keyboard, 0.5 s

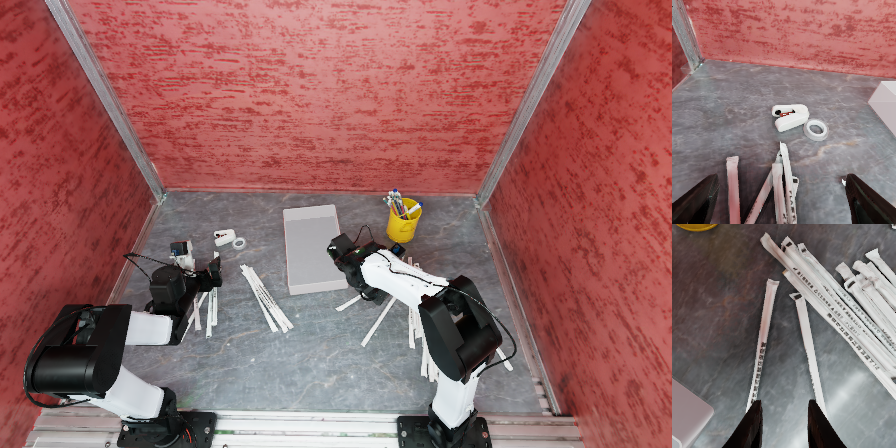R 126 808 446, 37 87 33, 69 -2 -72, 29. L -358 798 512, 0 34 94, 100 -8 3, 90. Camera 894, 1 78 63, 100 -1 0

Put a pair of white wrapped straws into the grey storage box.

R> d15 f47 w13 z60
